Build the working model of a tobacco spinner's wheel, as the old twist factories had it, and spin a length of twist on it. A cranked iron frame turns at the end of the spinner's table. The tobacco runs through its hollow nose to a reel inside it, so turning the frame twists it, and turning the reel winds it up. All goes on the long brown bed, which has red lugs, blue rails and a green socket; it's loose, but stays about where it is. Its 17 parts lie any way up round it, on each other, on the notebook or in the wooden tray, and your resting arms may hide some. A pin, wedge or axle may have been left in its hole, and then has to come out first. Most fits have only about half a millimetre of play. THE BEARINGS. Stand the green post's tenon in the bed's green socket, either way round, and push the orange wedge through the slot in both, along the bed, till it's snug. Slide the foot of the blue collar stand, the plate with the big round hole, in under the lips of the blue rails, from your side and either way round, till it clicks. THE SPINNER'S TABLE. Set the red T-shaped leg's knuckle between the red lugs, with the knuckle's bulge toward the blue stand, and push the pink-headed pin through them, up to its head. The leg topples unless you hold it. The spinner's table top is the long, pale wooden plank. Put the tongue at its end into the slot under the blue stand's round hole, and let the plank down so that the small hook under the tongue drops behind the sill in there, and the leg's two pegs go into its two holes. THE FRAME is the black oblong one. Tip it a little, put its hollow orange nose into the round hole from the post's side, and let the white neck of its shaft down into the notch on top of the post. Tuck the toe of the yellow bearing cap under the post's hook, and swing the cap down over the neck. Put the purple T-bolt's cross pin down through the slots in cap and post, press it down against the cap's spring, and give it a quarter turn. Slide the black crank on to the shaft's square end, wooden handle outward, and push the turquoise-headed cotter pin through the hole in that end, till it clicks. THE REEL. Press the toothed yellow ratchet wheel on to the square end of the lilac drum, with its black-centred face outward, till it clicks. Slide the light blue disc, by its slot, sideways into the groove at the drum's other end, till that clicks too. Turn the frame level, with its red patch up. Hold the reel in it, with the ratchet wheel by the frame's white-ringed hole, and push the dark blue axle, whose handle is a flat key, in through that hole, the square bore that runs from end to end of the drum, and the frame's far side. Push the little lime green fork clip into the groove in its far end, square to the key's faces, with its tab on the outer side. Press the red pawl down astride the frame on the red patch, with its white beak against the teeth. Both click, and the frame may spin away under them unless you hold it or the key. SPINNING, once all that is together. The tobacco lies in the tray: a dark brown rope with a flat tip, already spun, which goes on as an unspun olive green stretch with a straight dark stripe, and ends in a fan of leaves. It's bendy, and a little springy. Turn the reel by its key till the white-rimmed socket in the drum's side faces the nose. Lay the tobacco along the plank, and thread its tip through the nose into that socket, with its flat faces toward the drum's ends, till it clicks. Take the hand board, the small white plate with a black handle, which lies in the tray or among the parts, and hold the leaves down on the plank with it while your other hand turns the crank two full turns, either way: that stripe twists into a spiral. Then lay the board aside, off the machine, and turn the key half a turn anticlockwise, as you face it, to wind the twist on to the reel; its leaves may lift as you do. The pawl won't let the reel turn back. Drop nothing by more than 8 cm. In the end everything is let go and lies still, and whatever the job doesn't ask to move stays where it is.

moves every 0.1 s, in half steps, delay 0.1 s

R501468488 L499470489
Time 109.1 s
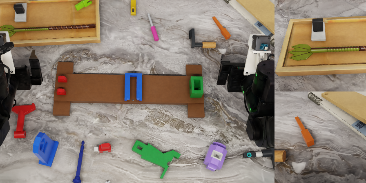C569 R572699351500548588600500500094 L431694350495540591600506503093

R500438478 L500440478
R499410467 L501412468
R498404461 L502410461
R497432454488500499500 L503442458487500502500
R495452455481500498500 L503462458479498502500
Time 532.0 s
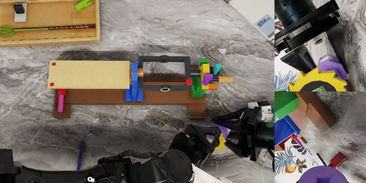C569 R549694303417550526523573436040 L545682292576541551478589461062

L504534507498492505490
L506534512498492505490
L509538513498494505490
L506540512498494505490
L501538511498494505490
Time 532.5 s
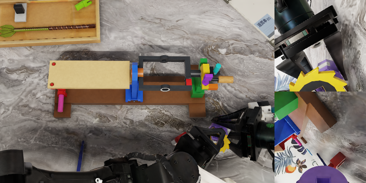C569 R549694303417550526523573436040 L548684292575541551478589461062

L498532510498494505490
L498526510500494504490
L496526509500494504490
L496530509498494505490
L494530510498494505490
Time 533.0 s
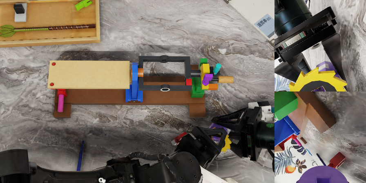C569 R549695303417550526523573436040 L548684292575541551478589461062

L495526507498494505490
L496516505
L497506504
hold
hold
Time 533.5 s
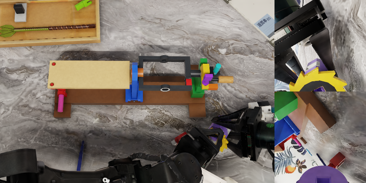C569 R549695303417550526523573436040 L548687293573543553477589460062

hold
L502502504
L502504508
L501504506
L500504504
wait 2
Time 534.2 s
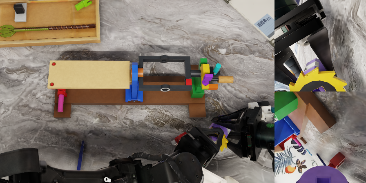C569 R549695303417550526523573436040 L548688294572544553476588460062

hold
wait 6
L504500503
L505502506
L506502508
L507502505
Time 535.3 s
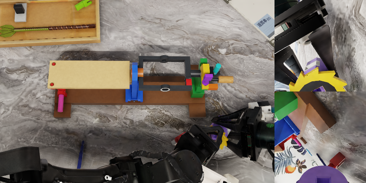C569 R549695303418550526523573436040 L548689295572544554477588460062

L505500502
hold
hold
hold
L504502503
L505504506
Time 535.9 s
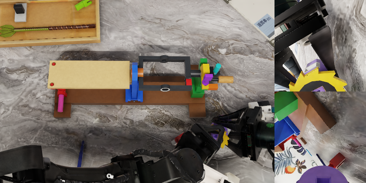C569 R549695303418550527524573436040 L549689295573544553476588460062

L507506510501500497490
L508506512
R497498495 L505506509
R495498494 L504504507
R494496492496498506490 L503504505
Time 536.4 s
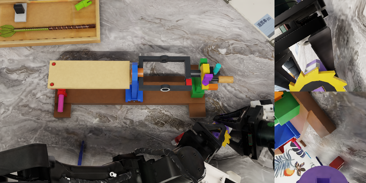C569 R550695304419551528524573436040 L550689296573542553477589460062

R494496492496498506490 L503504505
R494498492496498506490 L502504504
R494498492496498506490 L500504504
R494498492496498505490 L500504504
R494498492496500505490 L500504504
R494498492496500505490 L500504504
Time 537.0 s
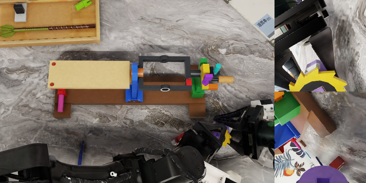C569 R551695305419551528525573437040 L550689296573542553478589460062

R494498492496500505490 L500504504
R494498492496500505490 L499504503
R494498492496500505490 L500504504
R494498492496500505490 L500506504
R494498492496500505490 L500506504
R494498492496500505490 L500506504
R494498492496500505490 L501506506
R494498492496500505490 L501506506
R494498492496500505490 L500506504
R494498492496498505490 L500506504
R495500496 L499506503
R496502497 L499504503
R496502497 L500506504
R496502497 L500506504
R498502496 L500506504
R497500495 L500506504
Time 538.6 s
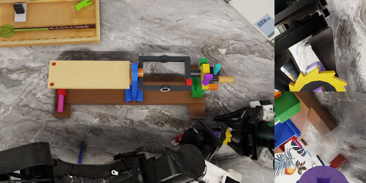C569 R550694304418551528524573436040 L551689297573542553478589460062

R497502495 L500506504
R497500495 L502506504
R497500495 L501506502
R495500496 L501506502
R495500496 L500500500
R495500496
R495500496
R497500495
R497500495
R495500496
R495500496
R497500495
R497500495
R495500496
R495500496
R497500495
R497500495
R497500495 L501500502
R497500495
R497500495
R497500495
R495500496 L505504506
R497500495 L506504508
R497500495 L506506508
R495500494 L505504506
R495500494 L505504506
R494500492496500505490 L503504505
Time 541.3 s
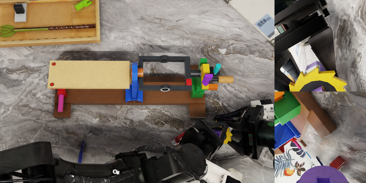C569 R551695305419551528525573437040 L551690297573542554478589461062

R494500492496500505490 L505504504
R494500492496498505490 L505504504
R494500492496498505490 L505504504
R494500492496498505490 L505504504
R494498492 L505504504
R494498492 L505504506
